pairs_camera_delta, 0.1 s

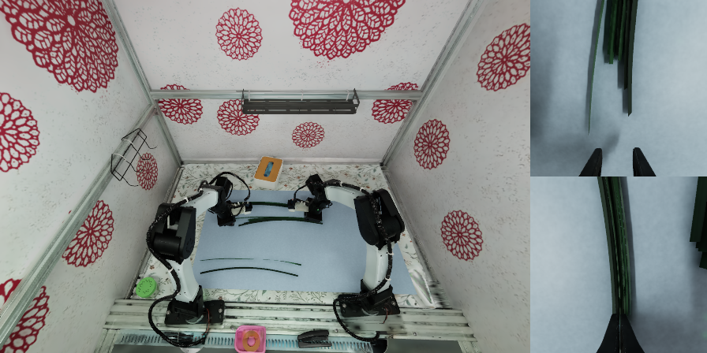R 189 190 992, -23 62 75, 16 -74 65, 0. L -151 198 972, 19 58 79, 23 76 -61, 27. Camera 901, -2 -66 -75

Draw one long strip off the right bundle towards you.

L: position x=+24 y=+3 z=+2 rotation rx=-1.1 ry=-0.6 rz=-1.3 grip=+1
